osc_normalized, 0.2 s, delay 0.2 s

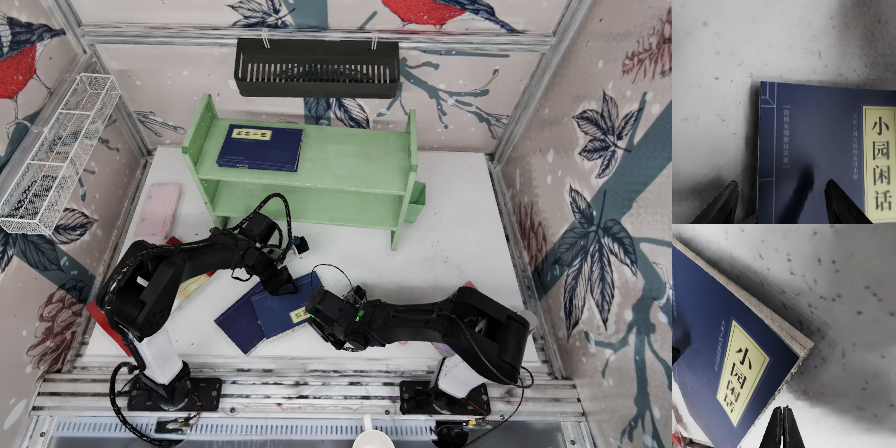R 163 -14 27, 31 41 -86, -54 -67 -52, 0. L 272 65 33, 0 -53 -85, -86 -43 27, 60. Camera -163 -42 978, 55 -1 -84, 1 -100 2

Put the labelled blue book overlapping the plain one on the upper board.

[0.006, -0.006, -0.023, -0.019, 0.005, -0.003, 1.00, -0.016, 0.004, -0.016, 0.000, 0.000, 0.000, -0.32]
